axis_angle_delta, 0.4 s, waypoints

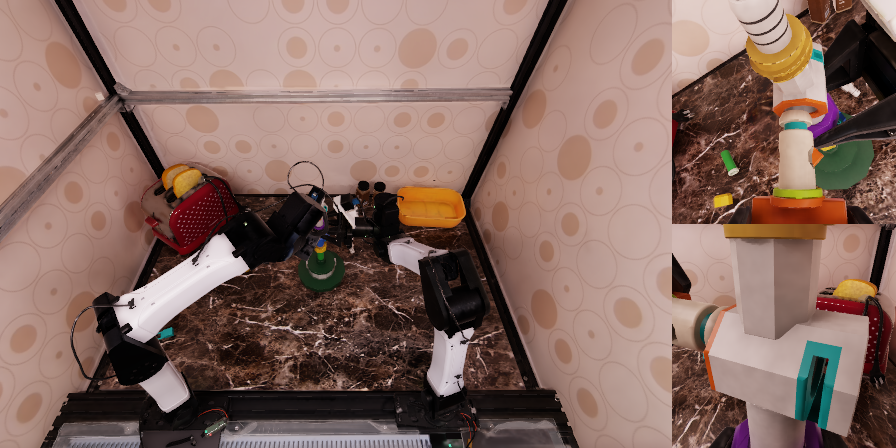R 401 -18 234, 6 100 -3, 100 -6 0, 40. L 330 19 299, 72 -13 -68, -42 -86 -28, 45. Camera -131 -52 878, 64 -1 -77, -1 -100 1

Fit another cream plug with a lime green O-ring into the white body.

right position: 0.0 0.0 0.0; rotation: -0.30 0.74 -0.60 0.1; gripper: 3.1
left position: 0.6 -0.5 -0.2; rotation: 0.20 0.69 -0.69 0.3; gripper: 3.4
